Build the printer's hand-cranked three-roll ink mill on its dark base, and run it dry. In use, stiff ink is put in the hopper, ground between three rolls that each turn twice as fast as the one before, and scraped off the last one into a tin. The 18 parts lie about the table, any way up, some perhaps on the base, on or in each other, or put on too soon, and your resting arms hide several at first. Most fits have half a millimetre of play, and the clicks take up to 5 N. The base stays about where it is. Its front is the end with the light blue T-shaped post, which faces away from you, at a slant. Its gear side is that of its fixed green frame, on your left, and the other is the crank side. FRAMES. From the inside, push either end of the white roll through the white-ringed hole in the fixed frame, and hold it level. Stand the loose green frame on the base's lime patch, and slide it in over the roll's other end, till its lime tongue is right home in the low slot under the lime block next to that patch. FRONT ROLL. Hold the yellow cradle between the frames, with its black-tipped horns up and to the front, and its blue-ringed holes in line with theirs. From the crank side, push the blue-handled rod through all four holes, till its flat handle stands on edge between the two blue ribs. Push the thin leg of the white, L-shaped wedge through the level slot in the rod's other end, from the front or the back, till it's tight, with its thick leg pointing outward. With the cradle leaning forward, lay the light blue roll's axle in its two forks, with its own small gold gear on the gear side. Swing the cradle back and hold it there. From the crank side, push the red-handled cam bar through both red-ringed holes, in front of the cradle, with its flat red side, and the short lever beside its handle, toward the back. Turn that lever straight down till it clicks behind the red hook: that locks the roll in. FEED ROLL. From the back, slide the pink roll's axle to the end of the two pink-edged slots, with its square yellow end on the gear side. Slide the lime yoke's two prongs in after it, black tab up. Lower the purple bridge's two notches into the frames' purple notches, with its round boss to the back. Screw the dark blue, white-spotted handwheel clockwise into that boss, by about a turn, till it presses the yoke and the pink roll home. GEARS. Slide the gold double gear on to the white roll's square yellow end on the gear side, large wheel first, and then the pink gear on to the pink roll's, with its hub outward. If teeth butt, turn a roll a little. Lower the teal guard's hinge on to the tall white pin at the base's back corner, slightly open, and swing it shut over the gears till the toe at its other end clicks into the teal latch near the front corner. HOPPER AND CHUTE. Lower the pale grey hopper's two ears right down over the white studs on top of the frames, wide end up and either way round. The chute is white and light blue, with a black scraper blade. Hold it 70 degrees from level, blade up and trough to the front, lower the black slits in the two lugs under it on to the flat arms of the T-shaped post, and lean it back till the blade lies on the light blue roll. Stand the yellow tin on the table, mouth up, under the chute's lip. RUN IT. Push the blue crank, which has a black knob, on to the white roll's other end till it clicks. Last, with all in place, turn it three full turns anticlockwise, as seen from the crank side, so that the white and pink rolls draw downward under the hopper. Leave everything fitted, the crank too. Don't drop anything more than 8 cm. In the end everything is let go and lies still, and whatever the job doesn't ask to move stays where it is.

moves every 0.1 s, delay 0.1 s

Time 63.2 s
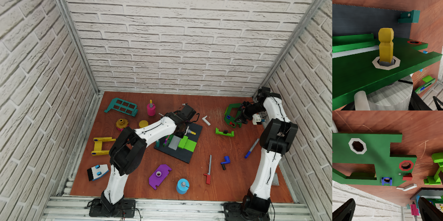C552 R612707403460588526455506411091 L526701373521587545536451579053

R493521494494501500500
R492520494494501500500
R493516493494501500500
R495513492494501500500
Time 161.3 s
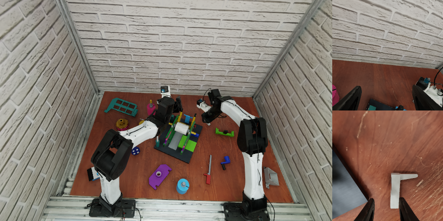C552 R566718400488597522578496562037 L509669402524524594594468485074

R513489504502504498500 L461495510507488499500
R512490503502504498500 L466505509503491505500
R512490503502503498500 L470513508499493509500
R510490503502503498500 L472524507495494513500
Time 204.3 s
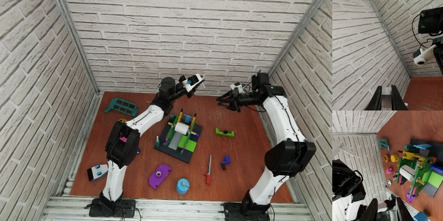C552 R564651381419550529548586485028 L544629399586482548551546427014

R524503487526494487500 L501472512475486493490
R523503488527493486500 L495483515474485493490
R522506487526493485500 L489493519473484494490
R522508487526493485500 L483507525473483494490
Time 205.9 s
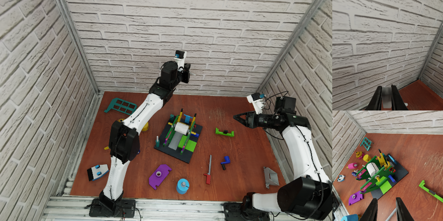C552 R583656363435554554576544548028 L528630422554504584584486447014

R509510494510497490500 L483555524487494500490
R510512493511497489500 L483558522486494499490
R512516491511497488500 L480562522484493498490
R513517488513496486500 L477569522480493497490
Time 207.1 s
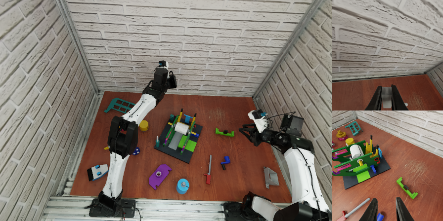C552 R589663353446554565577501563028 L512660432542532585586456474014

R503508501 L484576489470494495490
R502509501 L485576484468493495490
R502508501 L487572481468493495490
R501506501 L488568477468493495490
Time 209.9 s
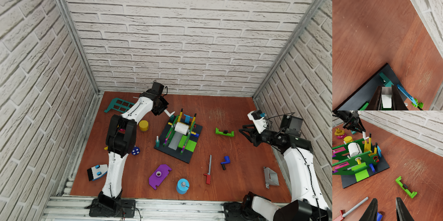C552 R590665353447554565577501563028 L500701406533585542571448548014

L500498501
L501497502
L501496503
L501496503
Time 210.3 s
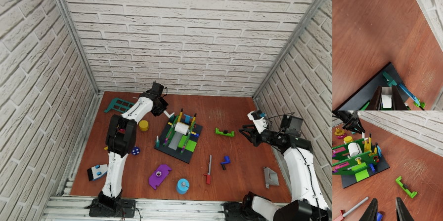C552 R590665353447555565577501563028 L500702406533585540571450549014

L501496503
L501497502
L501498502
hold
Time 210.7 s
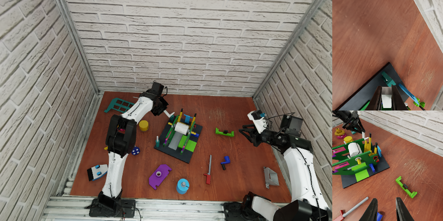C552 R590665353447555565577501563028 L500701406533585541572449548014

L498505490493496499490
L495512479486492498490
L493517468480489497490
L491519462476486497490
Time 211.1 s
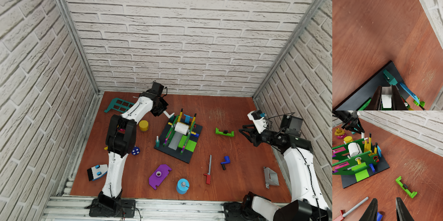C552 R590665353447554565577501563028 L499702404532587537570451552014

L490520458475485498490
L489520455473484499490
L489519453473484500490
L489517453474483500490
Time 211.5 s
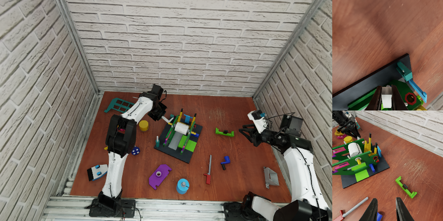C552 R590665353447554565577500563028 L497706395530592523562462569014

L490517453474483501490
L490516453474483502490
L495519458476484502490
L498523462478486502490
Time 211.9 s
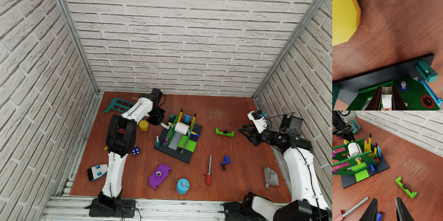C552 R590665353447554565577500563028 L495710385528596508552478583014

L500523467481489503490
L502525476485492503490
L503527482488494503490
L505530485489496503490
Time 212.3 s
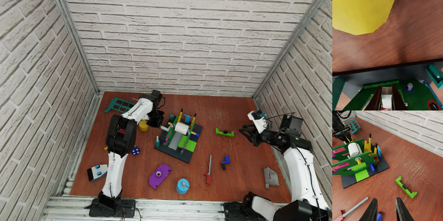C552 R590665353447554565577500563028 L495712381528596502544486589014

L506531486490497502490
L506527488492498502490
L505521492493498502490
L505518494493498502490
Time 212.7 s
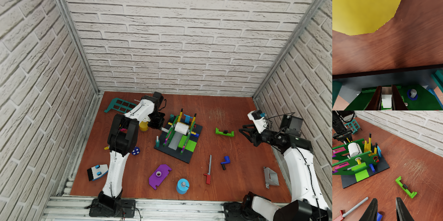C552 R590665353447554565577500563028 L496715381527596500542488590014

L505517496493498502490
L505515496493498502490
L503514491492499502490
L502515488492499503490
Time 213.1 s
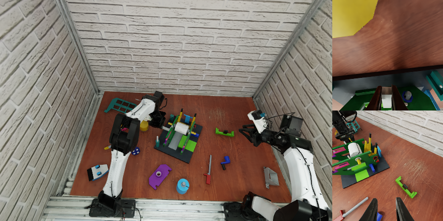C552 R590665353447554565577500563028 L497716384528596501542487590014

L501516486491499503490
L501516485492499503490
L501516486492499503490
L500516486492499503490
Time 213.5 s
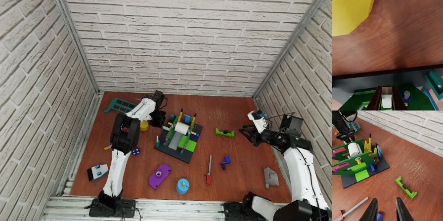C552 R590665353447554565577500563028 L498716384528596500542488590014

L500515487493499502490
L499511491495499502490
L498505494497499501490
L499502496
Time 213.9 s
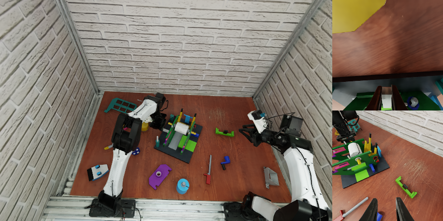C552 R590665353447554565577500563028 L498719382526597496542493591014

L499502497
L499502498
L499502499
hold
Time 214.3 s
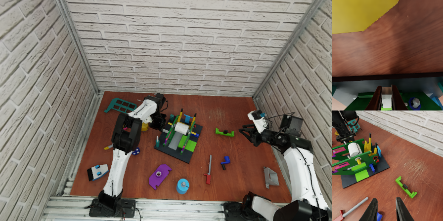C552 R590665353447554565577500563028 L498719381525597495541494591014

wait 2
L501500502
L503500504
L504499505499500501490
L506497508
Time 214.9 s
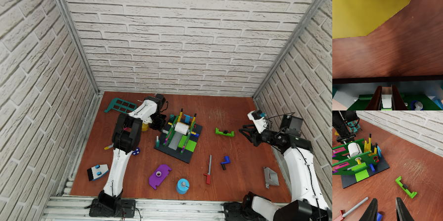C552 R590665353447554565577500563028 L498721380525597493541496591014

L505494508
L503493505
L501493504
L501493504
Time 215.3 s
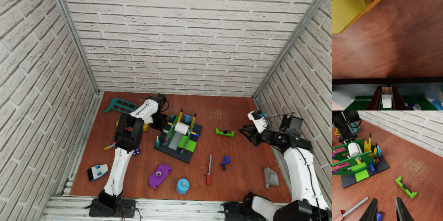C552 R590665353447554565577500563028 L499721381524597492541498591014

L502493505
L502494505
L502495504
L501497502
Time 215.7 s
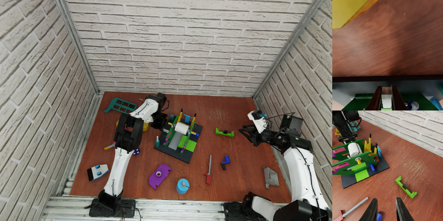C552 R590665353447554565577500563028 L499720382524597492541497591014

L500499501
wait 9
L501498502
L501498503500501500490
L501498504
L501501503
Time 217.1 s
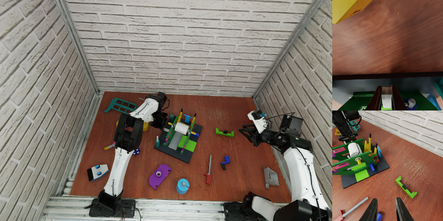C552 R590665353447554565577500563028 L500719383525597494541495591014

L500505502
L500506502
L500506502
L500506502
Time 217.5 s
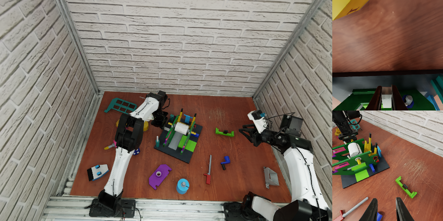C552 R590665353447554565577500563028 L500718384524597493541496591014

L500507502
L500507502
L500506503
L500506503
L500506502
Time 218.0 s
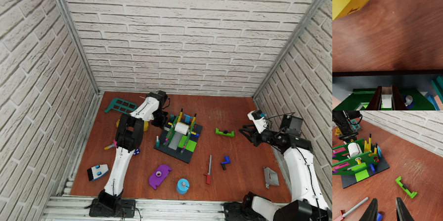C552 R590665353447554565577500563028 L500718384524597492541497591014

L500506501
L499506501
L499506500
L500506500
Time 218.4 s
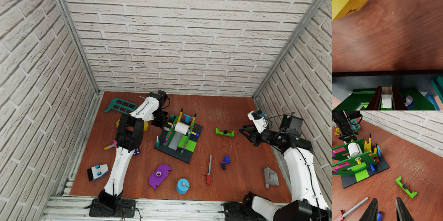C552 R590665353447554565577500563028 L500718384524597492542497591014

L500505500
L500505500
L500505500
L500505500
L500505500
L500505500
L500505500
L500505500
L500505500
L500505500
L500506500
L500507500
L500509501
L500510501
L500510501
L500509501
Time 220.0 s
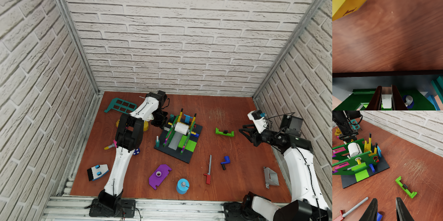C552 R590665353447554565577500563028 L500718384525596491542497591014

L500509501
L500509501
L500509501
L500509501
L500509501
L500509501
L500509501
L500509501
L500509501
L500509501
L500509501
L500510501
L500511501
L500512501
L500513501
L500513501
L500512501
L500511501
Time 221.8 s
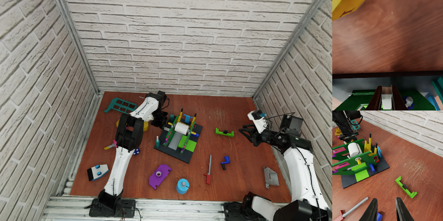C552 R590665353447554565577500563029 L500719384526596491542497591014

L500511501
L500511501
L500511501
L500511501
L500511501
L500511501
L500511501
L500511501
L500511501
L500510501
L499509498501499502490
L498509495
L496507493501499503490
L496499493502499503490
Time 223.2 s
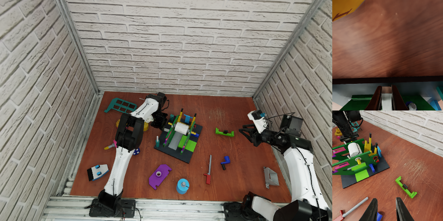C552 R590665353447554565577500563029 L499722383524597492543497590014

L495494490
L496492488
L496491488
L497491487497499500490
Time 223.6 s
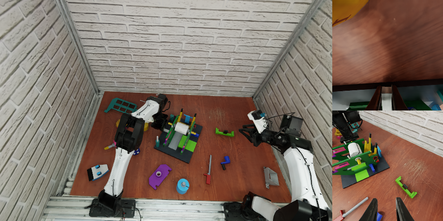C552 R590665353447554565577500563029 L499723384522597496543493590014

L496491487496499500490
L496491487496499500490
L495491488496499500490
L495491488496499500490
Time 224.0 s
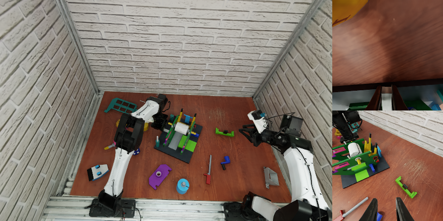C552 R590665353447554565577500563029 L499723384522597497543493590014

L496491488496499500490
L498492489496499500490
L499492492497499499490
L500492497
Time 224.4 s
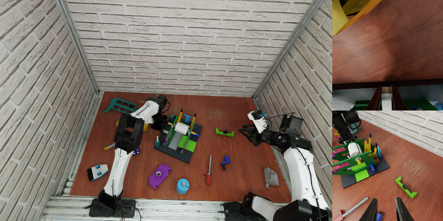C552 R590665353447554565577500563029 L498723381521597494543496590014

L501492500
L502493501
L503493503
L503493504503500498490
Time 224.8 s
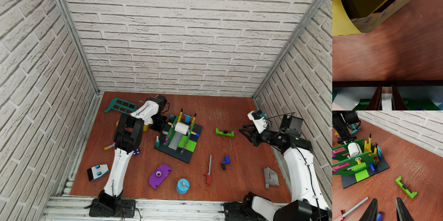C552 R590665353447554565577500563029 L498722379521597491542499591014

L503494505503501499490
L502496505
L502498505
L501498505
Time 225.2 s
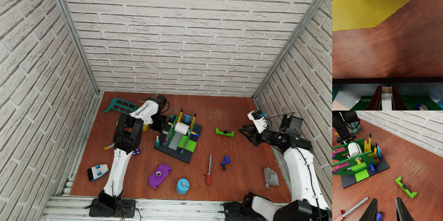C552 R590665353447554565577500563029 L498721379522597492542498591014

L501498505
L501498505
L502498505
L502498505
L501498505
L500500503
L500501502
hold
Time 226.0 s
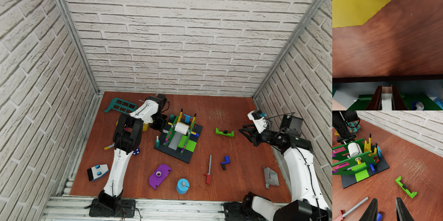C552 R590665353447554565577500563029 L498720380522597493542496591014

hold
L499502499
L498502499
L499502499
L498502499
L499502499
L498502499
L499502499
L500501501500499503490
L501500503501499505490
L502500505502499507490
L502503504502499509490
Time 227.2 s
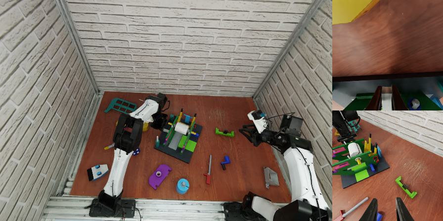C552 R590665353447554565577500563029 L499719382522597496543494590014

L500508500500499508490
L499512497497499507490
L498514495496498505490
L499514495496498504490
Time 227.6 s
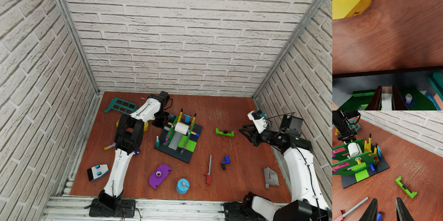C552 R590665353447554565577500563029 L500716384518598500544492590014

L498515494496498503490
L498515494496499503490
L498514494496499503490
L498512495496499502490
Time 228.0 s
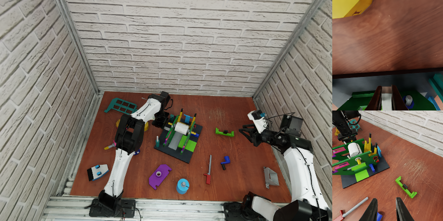C552 R590665353447554565577500563029 L500718384517599500543493590014

L499507496
L500502498
hold
hold
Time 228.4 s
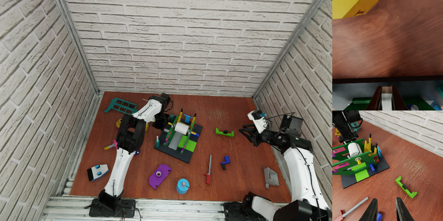C552 R590665353447554565577500563029 L499720383515599497542496591014

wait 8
L501499502
L502498504
L502499505
L502501506
L501503503
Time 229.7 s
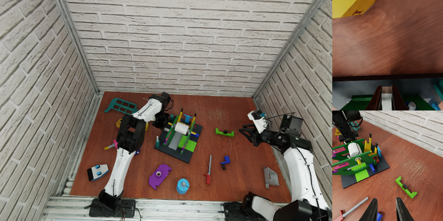C552 R590665353447554565577500563029 L499719383515599497542496591014

L501503503
L501502503
L502502503
L502502503
L501502503
L501501503
L501501503
L501501503
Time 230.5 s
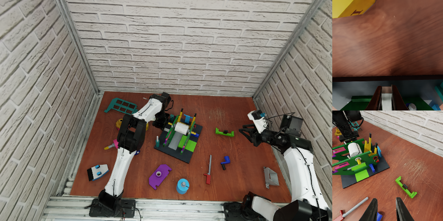C552 R590665353447554565577500563029 L500720383514599496542497591014

L501500502
hold
hold
hold
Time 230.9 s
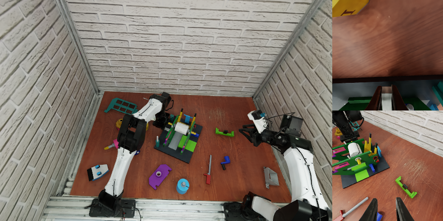C552 R590665353447554565577500563029 L500720384515599497542496591014

hold
L501499503498500501490
L503498507497500502490
L504497509496500502490
L503497504495501503490
L500498498494500503490
